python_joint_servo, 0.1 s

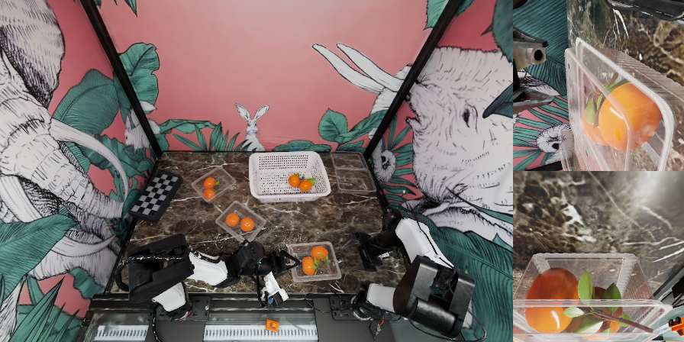R joints -24 73 43 -78 -28 57, 142 -279 100, -5 54 -84, -100 -7 1, 80. L joints -65 90 23 44 17 97, 110 -67 96, 9 -93 -37, -5 37 -93, 79. Camera -122 61 882, 64 -1 -77, 0 -100 1
right.servo_j([-0.421, 1.271, 0.755, -1.361, -0.485, 0.994])
right.gripper.move(0.080)
left.servo_j([-1.132, 1.574, 0.396, 0.776, 0.290, 1.700])
left.gripper.move(0.079)

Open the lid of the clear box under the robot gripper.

right.servo_j([-0.430, 1.280, 0.755, -1.336, -0.482, 0.993])
left.servo_j([-1.135, 1.580, 0.397, 0.777, 0.296, 1.711])
left.gripper.move(0.080)
